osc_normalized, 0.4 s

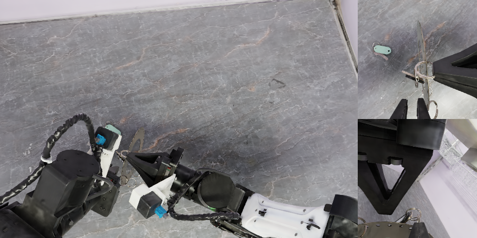R 246 86 182, 50 87 4, 61 -39 69, 2. L 227 133 176, 48 -29 -83, -51 -86 0, 9. Camera 127 3 741, 33 -3 -94, -11 -99 0

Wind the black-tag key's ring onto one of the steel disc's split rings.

[0.005, -0.001, 0.027, 0.150, 0.273, -0.005, 1.00, -0.020, 0.011, -0.020, -0.177, -0.312, 0.003, 0.80]
